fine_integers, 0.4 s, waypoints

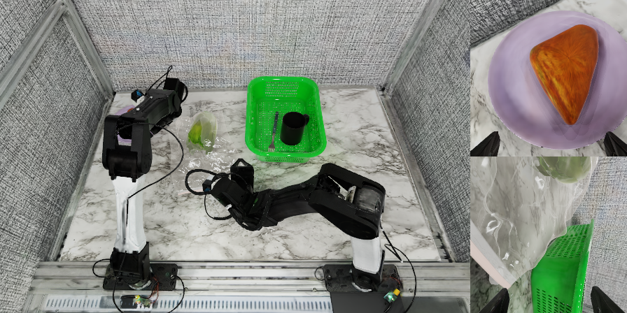R 304 26 79, 92 5 -39, 39 -2 92, 68. L 507 358 74, 28 65 -71, 86 -50 -11, 89. Camera -174 17 863, 56 3 -83, 1 -100 -3
30408,2574,7934,14968,15231,10500,6836,50666,35757,7361,-22279,-12198,-8253,8873

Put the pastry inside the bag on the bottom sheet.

29643,3005,4386,14745,16436,10066,6950,53070,35472,9636,-21340,-13552,-9323,8904
